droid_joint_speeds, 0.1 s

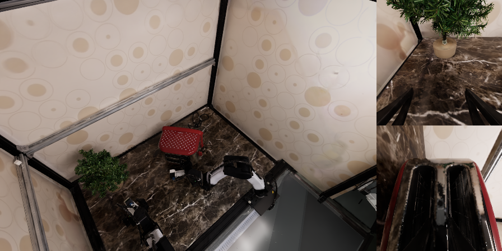R joints 48 125 58 59 55 -87, 437 -40 112, 99 -15 -7, 8 4 100, 26. L joints -2 89 23 41 -12 2, 384 347 82, 87 21 -44, 18 -98 -11, 95. Camera 8 247 1133, 47 -38 -80, -62 -79 1

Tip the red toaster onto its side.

[-0.01, 0.10, 0.00, 0.08, -0.01, 0.05, 1.00, 0.00, 0.00, 0.00, 0.00, 0.00, 0.00, 0.00]
